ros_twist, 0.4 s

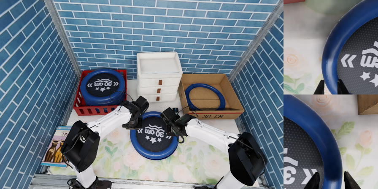R 304 -123 84, 37 -16 -91, -1 -99 17, 35. L 302 121 102, 17 -1 -98, 0 -100 1, 16. Camera -76 72 885, 62 1 -79, 5 -100 3

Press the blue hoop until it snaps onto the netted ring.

right_twist: {linear: {x: 0.035, y: 0.006, z: 0.003}, angular: {x: 0.30, y: 0.49, z: -0.14}}
right_gripper: {position: 0.016}
left_twist: {linear: {x: 0.015, y: -0.004, z: -0.038}, angular: {x: -0.01, y: 0.17, z: 0.01}}
left_gripper: {position: 0.016}
